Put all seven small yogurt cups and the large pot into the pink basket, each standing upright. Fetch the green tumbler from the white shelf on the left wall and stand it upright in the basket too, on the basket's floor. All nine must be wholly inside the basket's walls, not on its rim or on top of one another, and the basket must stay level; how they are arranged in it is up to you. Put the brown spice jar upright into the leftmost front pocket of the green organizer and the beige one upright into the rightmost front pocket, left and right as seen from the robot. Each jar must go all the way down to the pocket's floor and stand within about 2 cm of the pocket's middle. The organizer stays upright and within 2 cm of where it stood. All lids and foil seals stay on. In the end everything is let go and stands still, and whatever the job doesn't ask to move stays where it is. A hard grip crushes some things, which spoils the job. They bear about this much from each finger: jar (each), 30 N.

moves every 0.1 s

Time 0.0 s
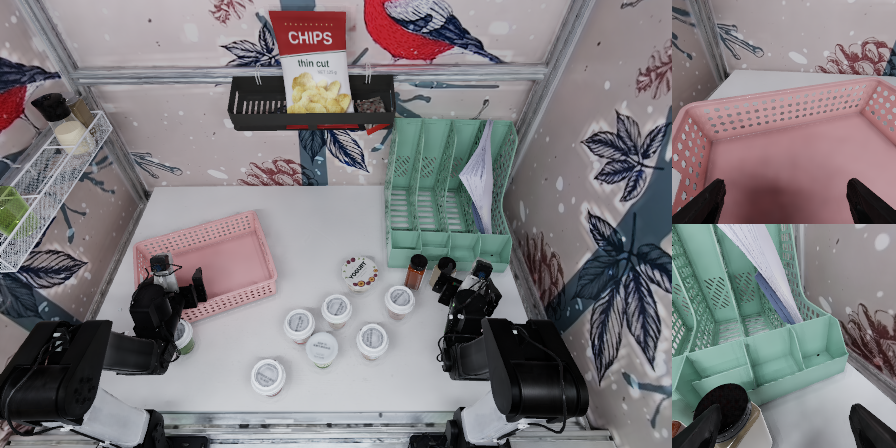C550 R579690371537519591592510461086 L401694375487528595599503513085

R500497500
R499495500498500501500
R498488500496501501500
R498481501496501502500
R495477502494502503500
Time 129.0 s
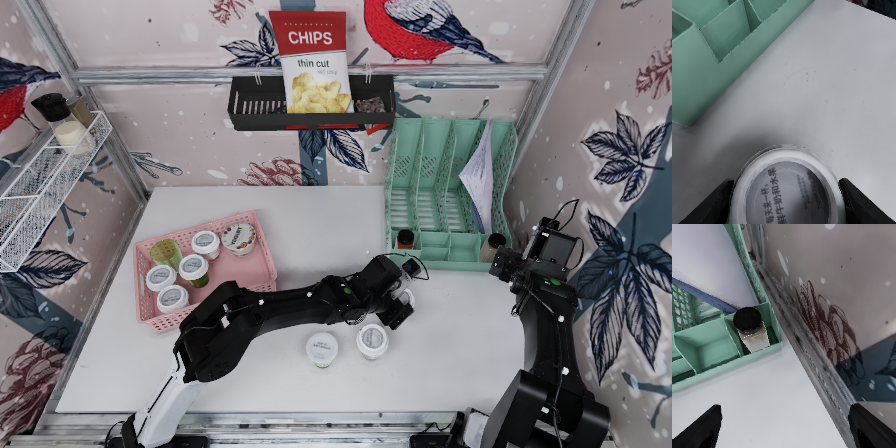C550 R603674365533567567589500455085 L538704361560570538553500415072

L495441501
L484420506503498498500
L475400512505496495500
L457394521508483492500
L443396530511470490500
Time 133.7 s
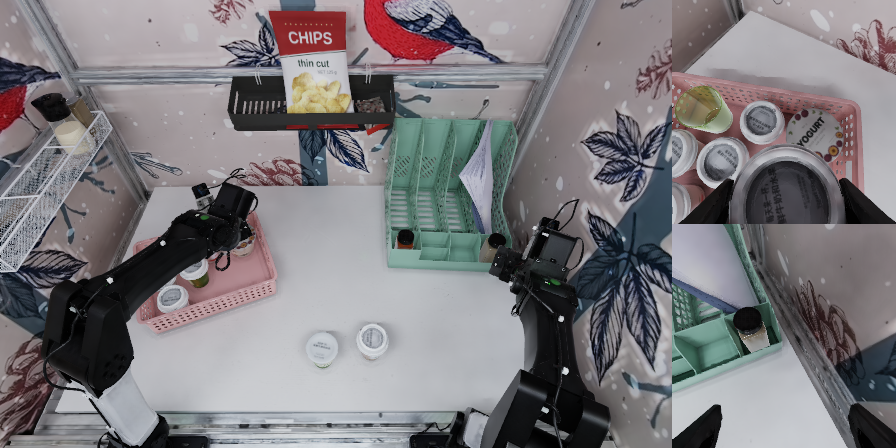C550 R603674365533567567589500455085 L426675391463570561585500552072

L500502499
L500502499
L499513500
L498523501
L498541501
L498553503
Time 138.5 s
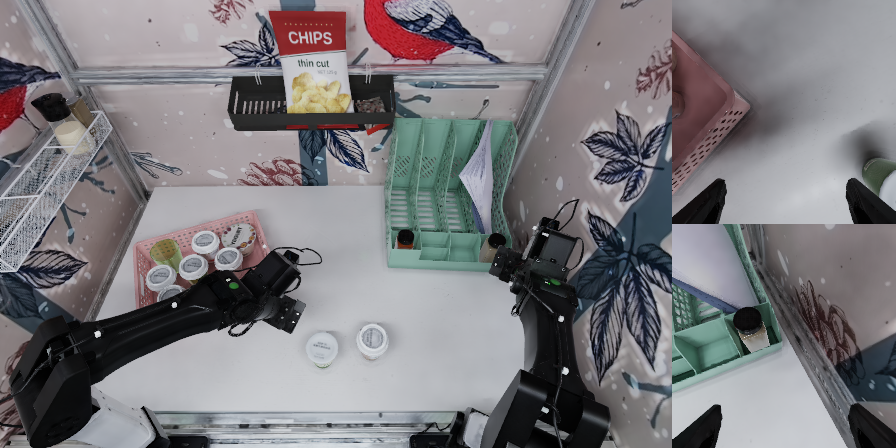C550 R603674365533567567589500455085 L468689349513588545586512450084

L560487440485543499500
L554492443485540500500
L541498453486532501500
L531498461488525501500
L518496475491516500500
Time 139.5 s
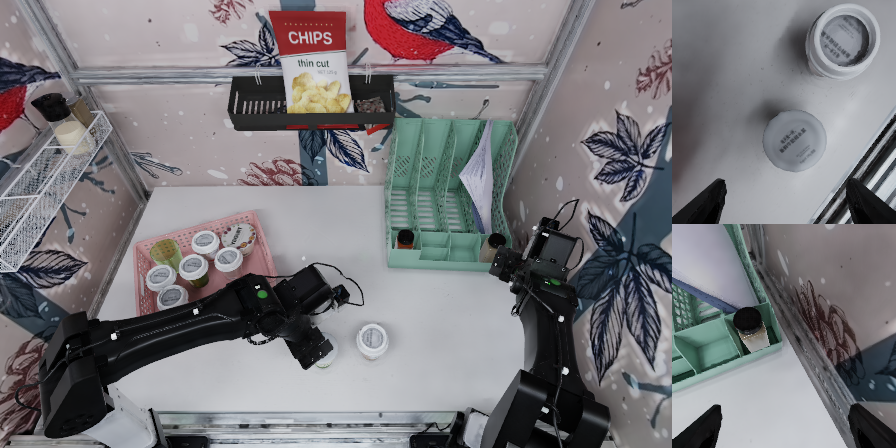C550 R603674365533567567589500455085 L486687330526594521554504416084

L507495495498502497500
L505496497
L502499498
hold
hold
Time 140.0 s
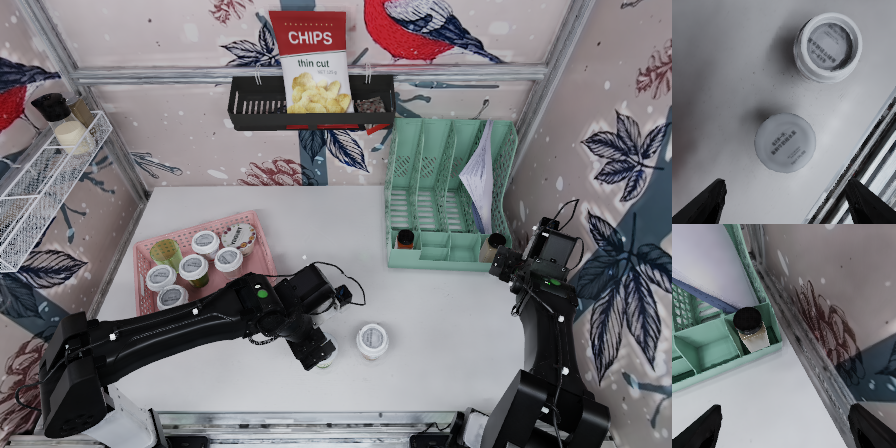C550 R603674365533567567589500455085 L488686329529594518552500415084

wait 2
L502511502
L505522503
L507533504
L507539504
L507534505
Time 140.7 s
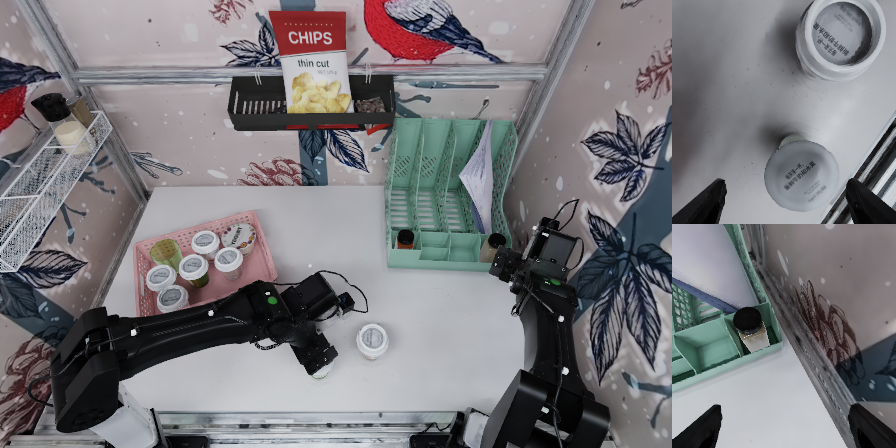C550 R603674365533567567589500455085 L489695329527595517552500415084

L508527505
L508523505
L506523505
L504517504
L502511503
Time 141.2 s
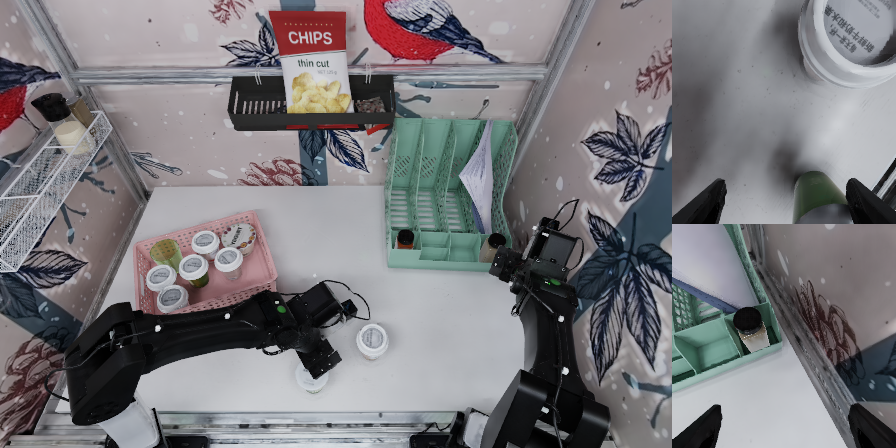C550 R603674365533567567589500455085 L490703330528594517552500415084

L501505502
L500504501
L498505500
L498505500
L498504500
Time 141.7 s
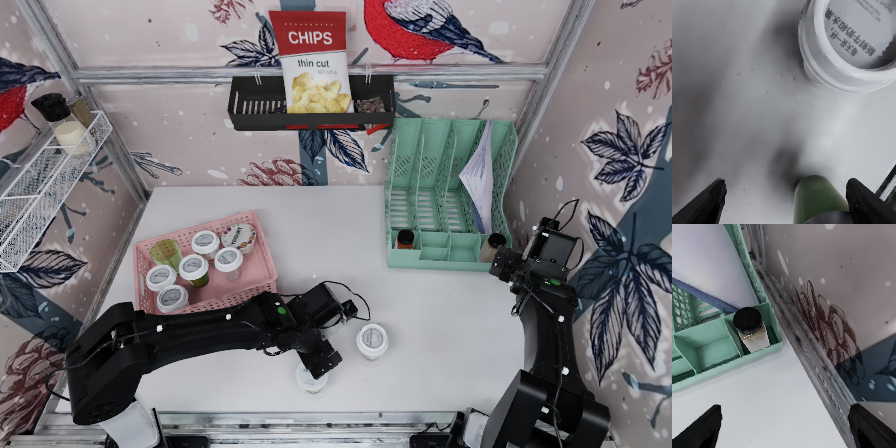C550 R603674365533567567589500455085 L491703331529594518552500415084

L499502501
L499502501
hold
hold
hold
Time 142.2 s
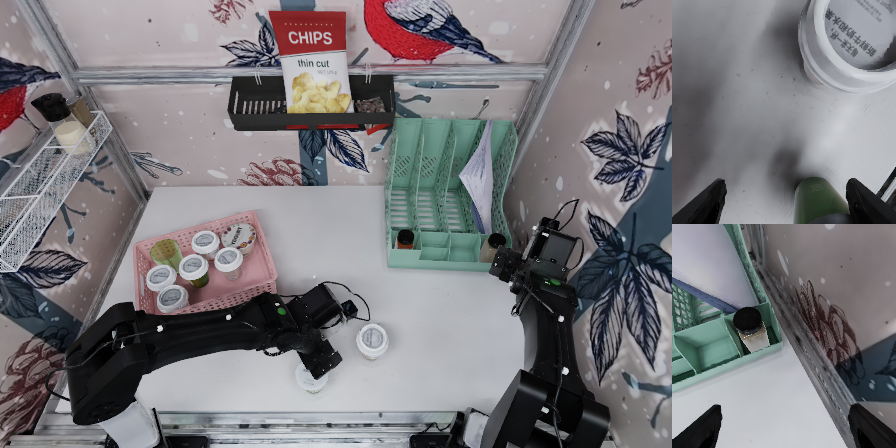C550 R603674365533567567589500455085 L491704331529594518552500415084

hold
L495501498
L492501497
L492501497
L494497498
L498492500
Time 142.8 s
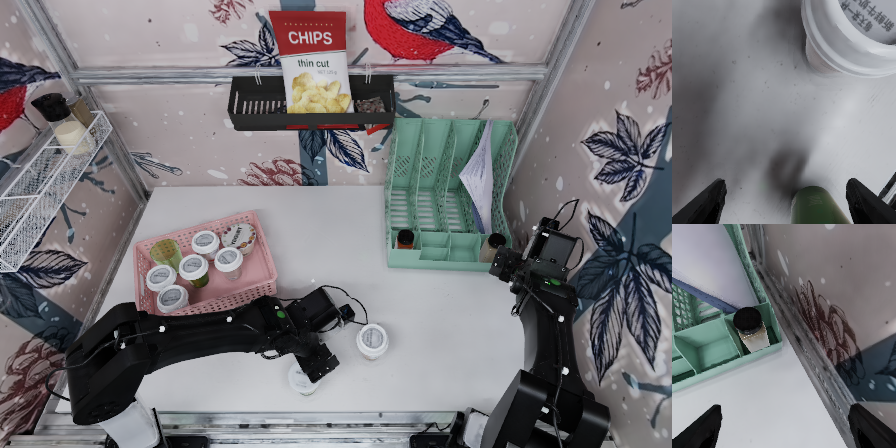C550 R603674365533567567589500455085 L489706330528595517552500415084

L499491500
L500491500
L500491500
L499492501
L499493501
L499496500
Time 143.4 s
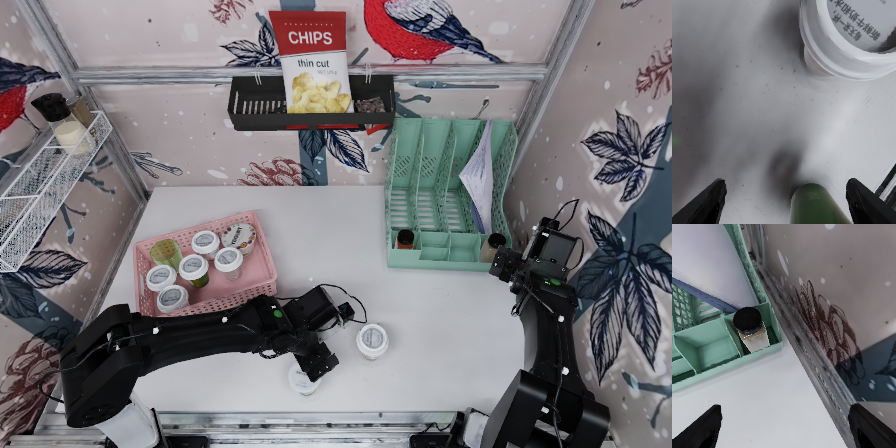C550 R603674365533567567589500455085 L489704330529594518552500415084

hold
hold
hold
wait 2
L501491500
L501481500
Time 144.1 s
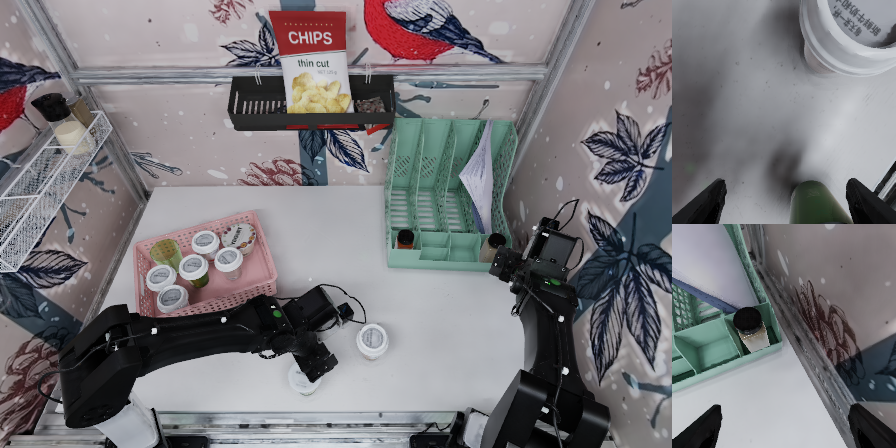C550 R603674365533567567589500455085 L489704329529594518552500415084

L501466500
L503452501
L496455492501502498500
L486467480500504500500
L474481465499506502500
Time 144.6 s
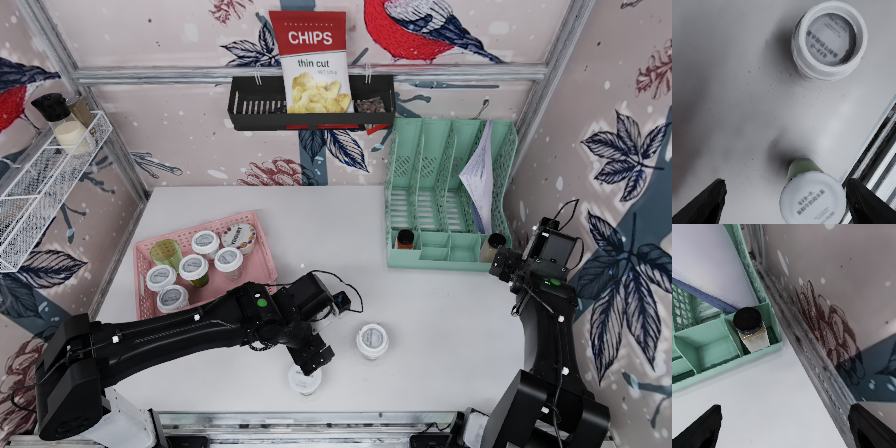C550 R603674365533567567589500455085 L487689327531593519551500414084

L470488456498508503500
L472494460498508503500
L478495469499506502500
L488499483499503502500
L494502491
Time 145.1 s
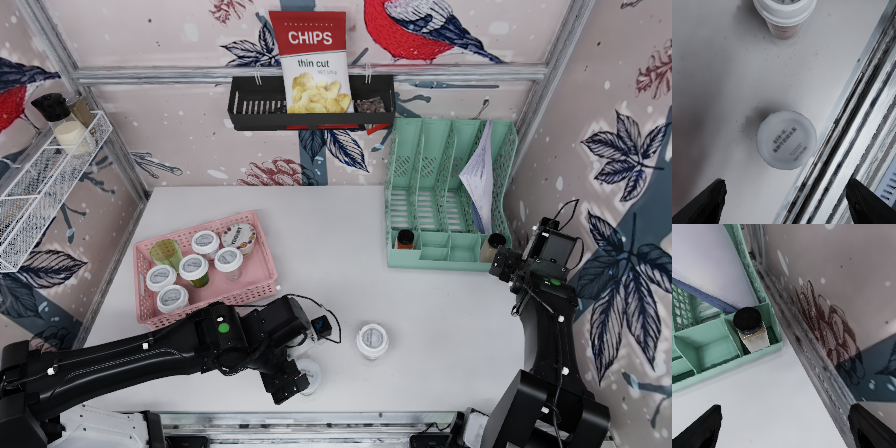C550 R603674365533567567589500455085 L478686314531594515544500410084

L499503497
L500503499
L501502499
L501502499
L501502499
L501502500
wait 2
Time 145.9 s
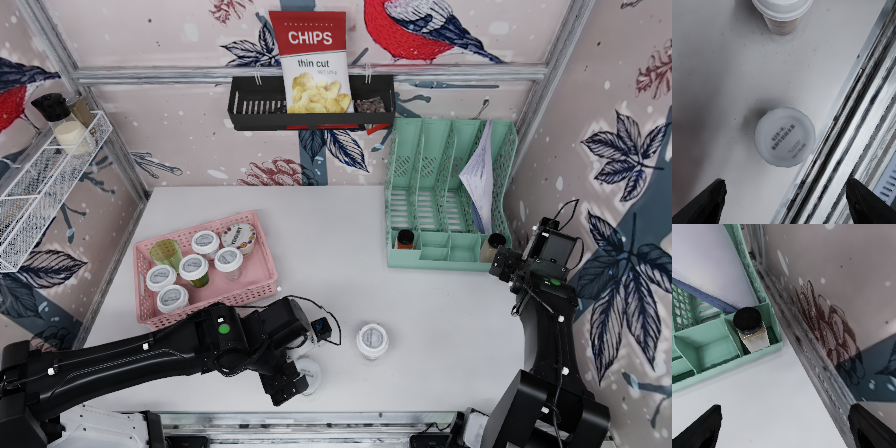C550 R603674365533567567589500455085 L478686314530594515544500410084

hold
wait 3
L503507502
L506515503
L510525505
L512530506
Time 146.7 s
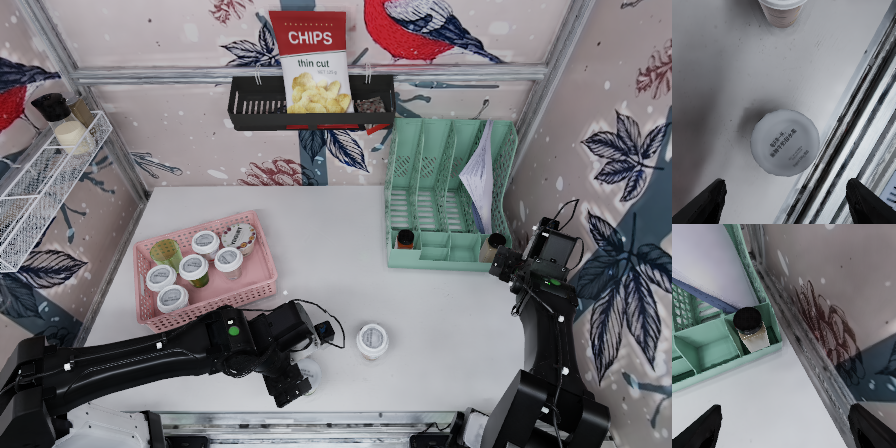C550 R603674365533567567589500455085 L478690314528595514543500410084

L512526506
L512520506502500496500
L511516505502500496500
L510515505502500496500
L508516504502500497500
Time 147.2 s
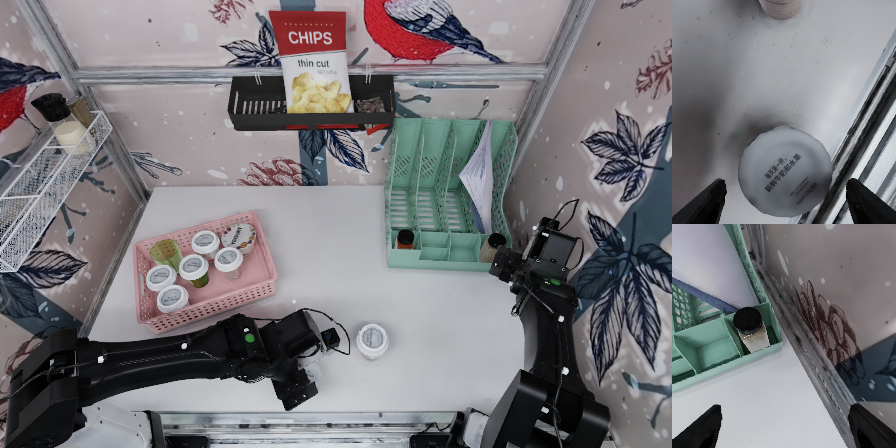C550 R603674365533567567589500455085 L481701315528595514543500410084

L507517504
L506511503
L506505503
L505500503
L504500502
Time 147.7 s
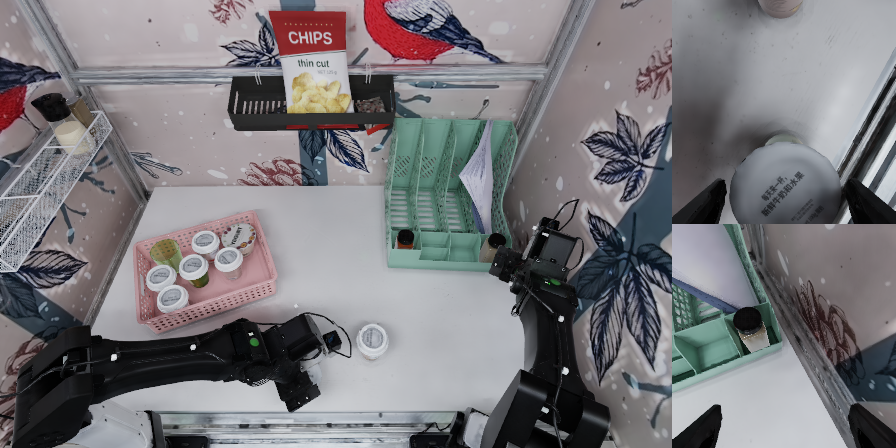C550 R603674365533567567589500455085 L482704315529595514543500410084

L502500501
hold
hold
hold
hold
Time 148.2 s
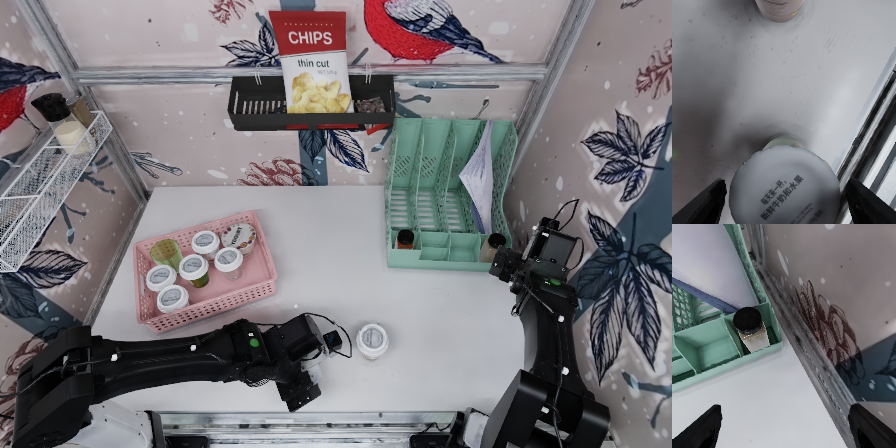C550 R603674365533567567589500455085 L482704316530594515543500410084

hold
hold
L500500501500500500495
L500500501500500500495
L500500500500500500494
L500500500500500500494
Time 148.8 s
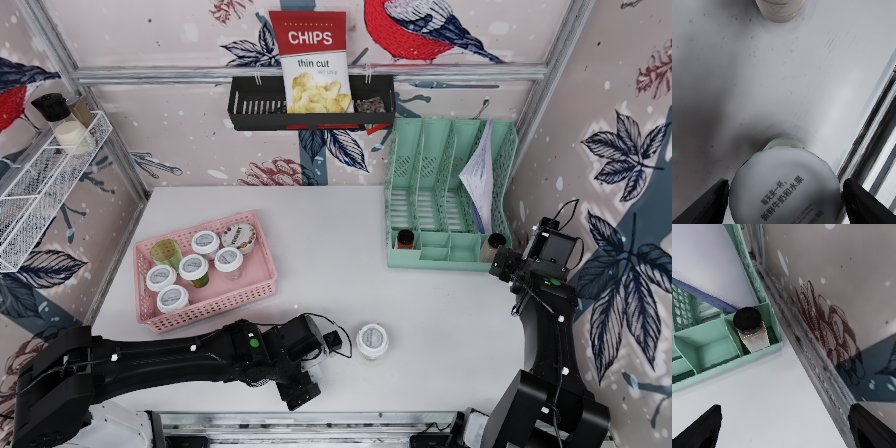C550 R603674365533567567589500455085 L482704316530594515543500410078

L500500500500500500494
L500500500500500500494
L500500500500500500494
L500500500500500500494
L500500500500500500494
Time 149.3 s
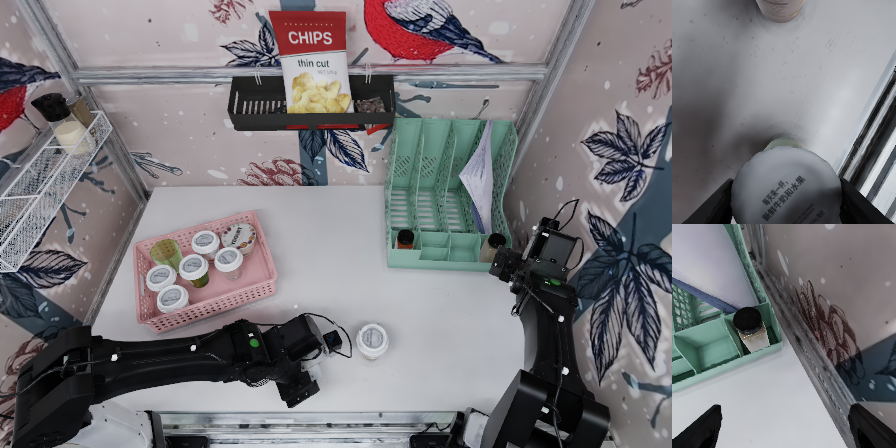C550 R603674365533567567589500455085 L482704316530594515543501410069

L500500500499500500494
L500500500499500500494
L500500500499500500495
L500500500500500500507
hold
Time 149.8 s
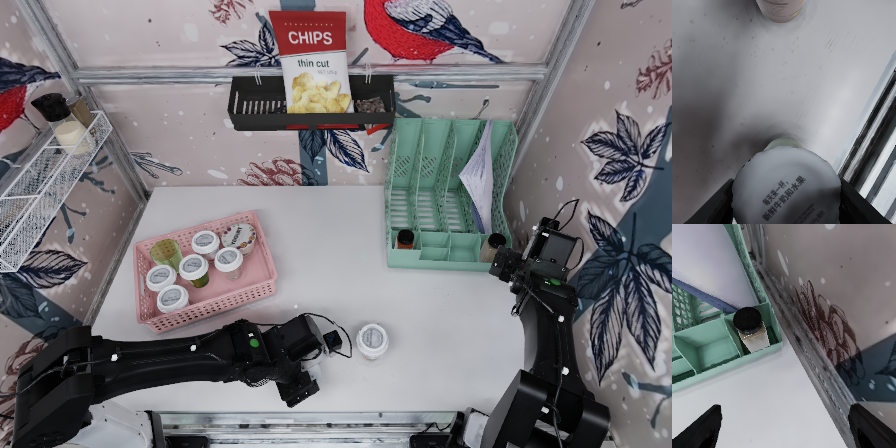C550 R603674365533567567589500455085 L482704316530594515543501410067

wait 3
L500490500
L500480500
L498459502
L499439506
L495430513
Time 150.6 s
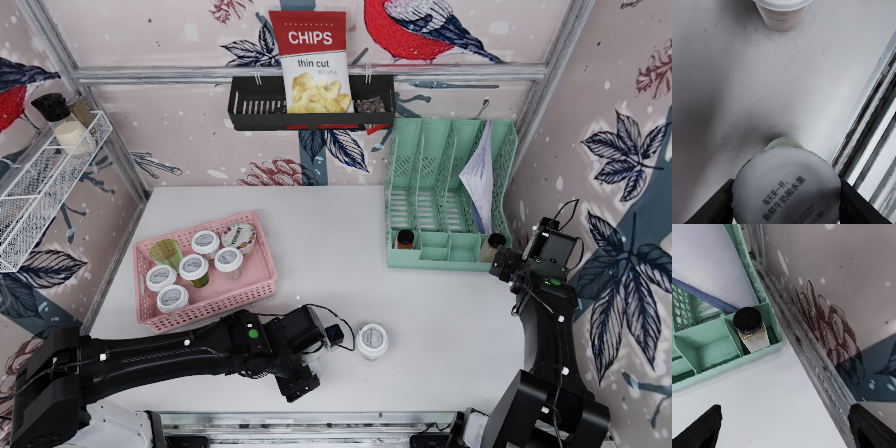C550 R603674365533567567589500455085 L483695317529595515544501410067

L487432517
L479449518500494500500
L476463516498489502500
L472471523498478502500
L469471534499468500500
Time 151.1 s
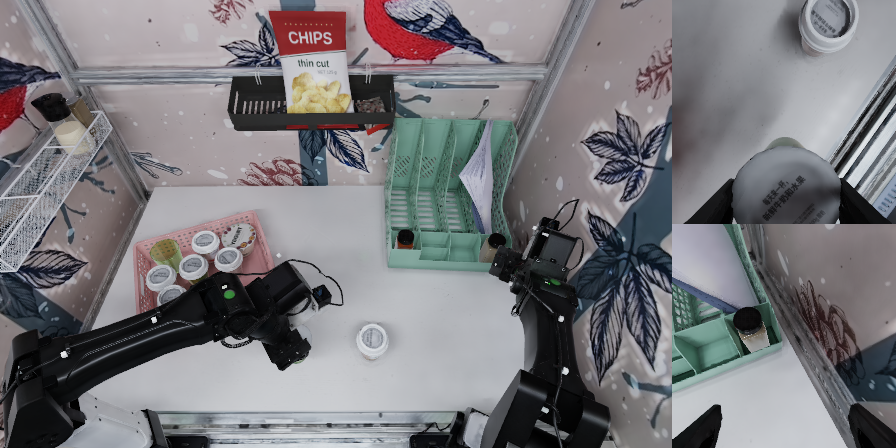C550 R603674365533567567589500455085 L477678326527595518557500418067

L463476550500459499500
L458483560501454500500
L454491567501452501500
L454495568501452501500
L454494569502452500500
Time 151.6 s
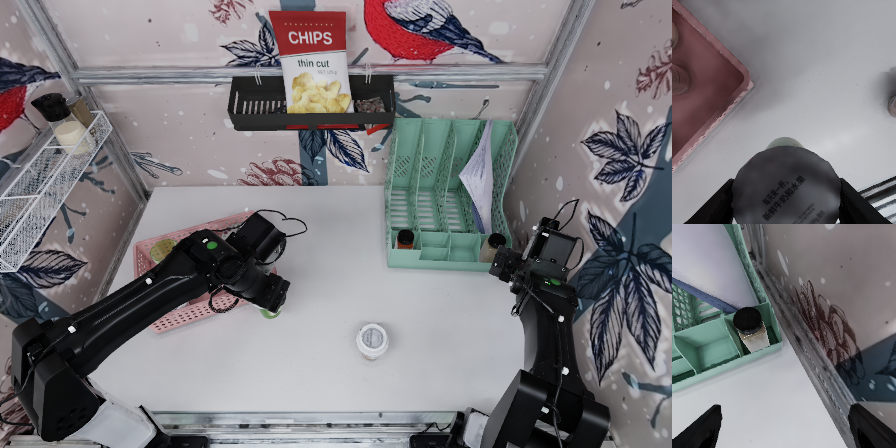C550 R603674365533567567589500455085 L460675351512595529593500463067

L454492569503452500500
L458491564503455500500
L460492558502458501500
L468498543502467501500
L474504531502474501500
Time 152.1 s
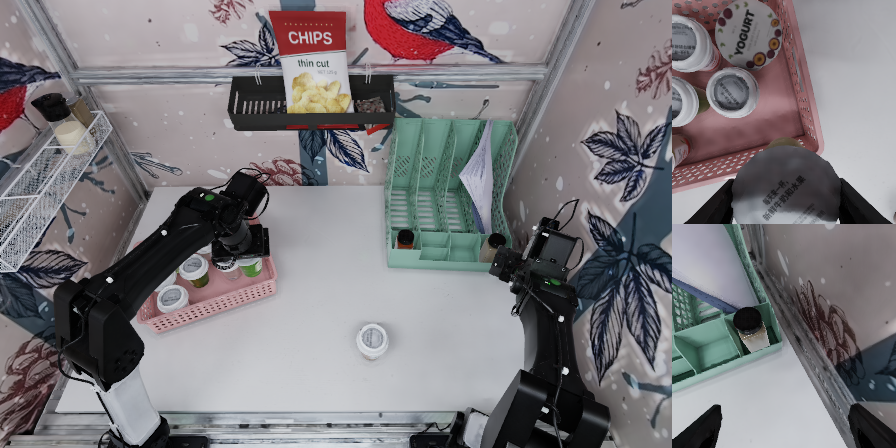C550 R603674365533567567589500455085 L446675374497595532599499512067

L483503514501484502500
L491498508502491501500
L495493505503495501500
L496491505503497501500
L496491505503498501500
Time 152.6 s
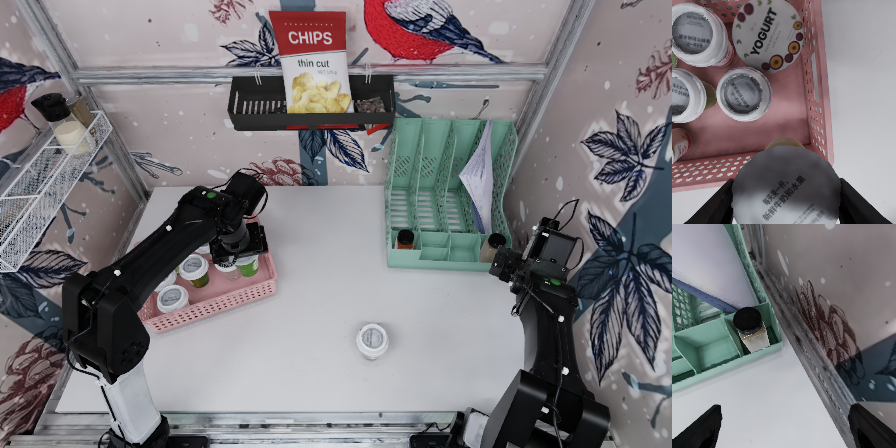C550 R603674365533567567589500455085 L443678377493595530597500524067

L496491505503498501500
L496493503502498502500
L496496501
L497498500
hold
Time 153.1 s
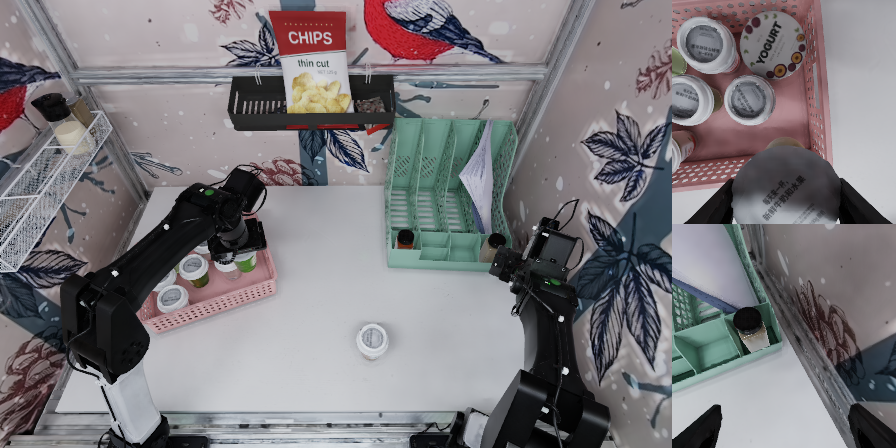C550 R603674365533567567589500455085 L442676378491594532597501526067

hold
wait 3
L500512502
L500523502
L500544502
L500558502
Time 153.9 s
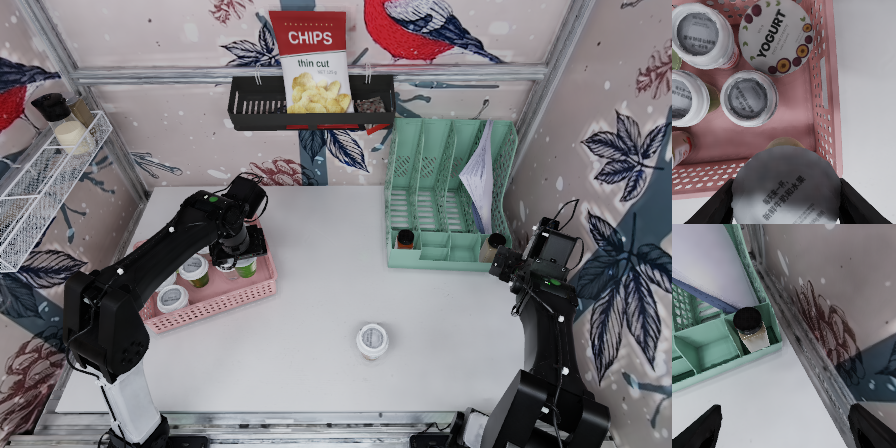C550 R603674365533567567589500455085 L442681378490594531596502526067

L501557504
L503549509504501498500
L505536511505501497500
L505526510505501497500
L505520507504501498500
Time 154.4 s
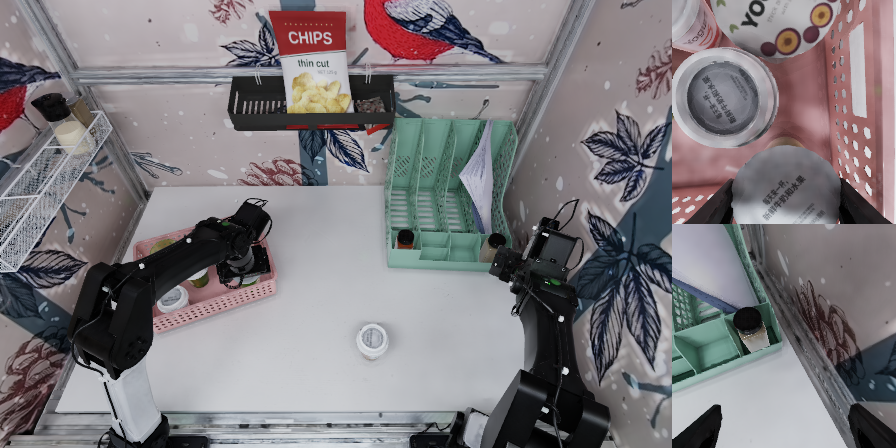C550 R603674365533567567589500455085 L441700378489595531596502527067

L505520503503501498500
L503516500
L502512499
L503507499
L502506499
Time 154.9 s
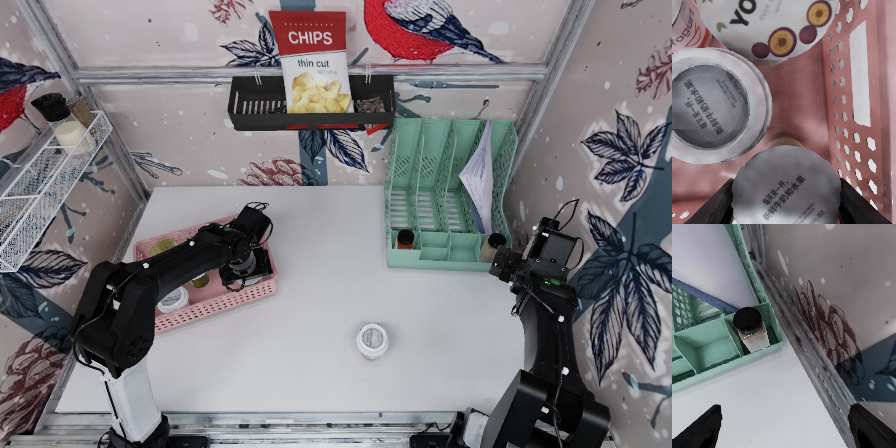C550 R603674365533567567589500455085 L441703379490594533596501527067

L502506498
L502507497
L501506497
L501504497
L501503498
